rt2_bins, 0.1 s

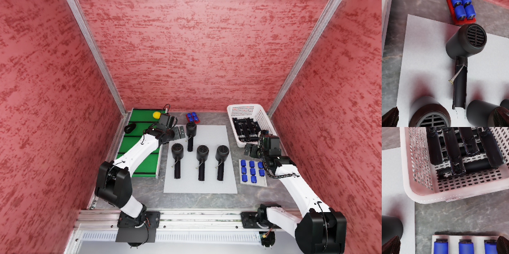R 325 -302 155, 70 -2 -71, -12 -99 -9, 91. L 402 141 180, 60 -25 -76, 4 -94 34, 91. Camera -119 57 893, 63 0 -78, 0 -100 1

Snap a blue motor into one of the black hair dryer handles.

0 117 133 126 131 155 129 110 126 109 127 135 143 131 0
